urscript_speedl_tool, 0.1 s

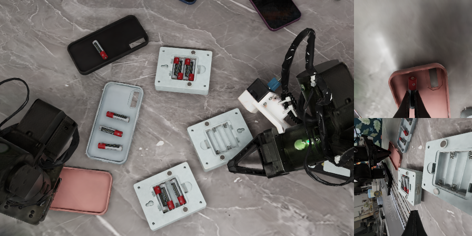R 73 652 165, -84 53 -13, 49 83 25, 0. L -250 702 134, -15 99 7, 33 -2 94, 9. Camera 723, -3 94 35, 100 3 0

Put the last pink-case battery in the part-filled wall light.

speedl(in_tool([0.000, 0.000, 0.000, 0.00, 0.00, 0.00]), a=5) # right
rq_move(255) # right
speedl(in_tool([-0.014, 0.018, -0.127, -0.18, -0.13, 0.28]), a=5) # left
rq_move(250) # left
